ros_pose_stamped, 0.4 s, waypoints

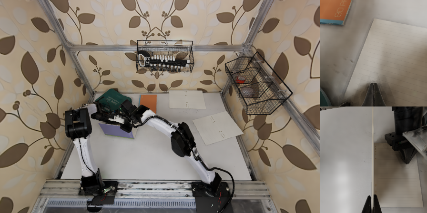R 308 203 135, 8 60 -80, 99 -16 -3, 2. L 423 272 16, 11 -72 -69, -99 -12 -3, 0. Camera -142 -38 884, 64 1 -77, 1 -100 -1
right_pose: {position: {x: 0.3083, y: 0.2033, z: 0.1349}, orientation: {x: -0.724, y: -0.612, z: -0.235, w: 0.216}}
right_gripper: {position: 0.0023}
left_pose: {position: {x: 0.4234, y: 0.2720, z: 0.0163}, orientation: {x: 0.684, y: -0.613, z: 0.304, w: 0.253}}
left_gripper: {position: 0.0000}

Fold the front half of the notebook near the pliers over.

right_pose: {position: {x: 0.3232, y: 0.2011, z: 0.1337}, orientation: {x: -0.759, y: -0.565, z: -0.200, w: 0.253}}
right_gripper: {position: 0.0000}
left_pose: {position: {x: 0.4159, y: 0.2788, z: 0.0563}, orientation: {x: 0.695, y: -0.612, z: 0.273, w: 0.261}}
